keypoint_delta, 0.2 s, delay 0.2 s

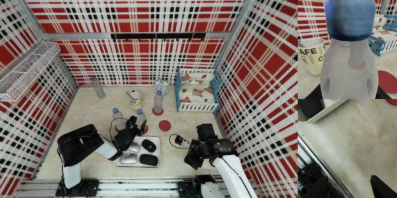R 201 673 184, -22 96 16, 54 -2 84, 65. L -53 678 395, 45 6 89, 89 0 -45, 57. Camera 796, 0 77 64, 100 0 0

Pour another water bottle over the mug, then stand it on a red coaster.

R500500500500500501500500501 L500500499471500515530500486
